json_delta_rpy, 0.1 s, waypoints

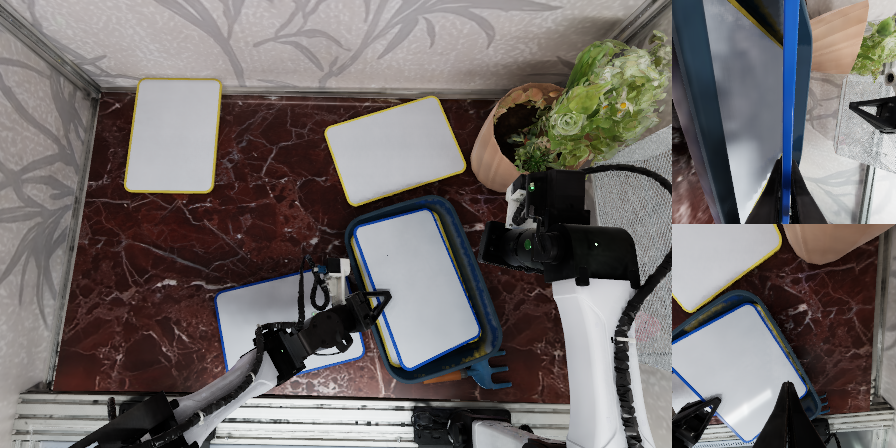R 349 -319 186, 16 -1 -99, -20 -98 -2, 0. L 257 -133 92, 42 -83 -37, 13 -35 93, 6. Camera 252 -37 828, 20 0 -98, 2 -100 0

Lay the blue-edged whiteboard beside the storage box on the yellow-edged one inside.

{"right": {"rotation": {"roll": 0.0, "pitch": 0.2, "yaw": -0.1}}, "left": {"position": {"x": -1.3, "y": -5.1, "z": -2.9}, "rotation": {"roll": 2.6, "pitch": 0.7, "yaw": -1.0}, "grip": 0.21}}
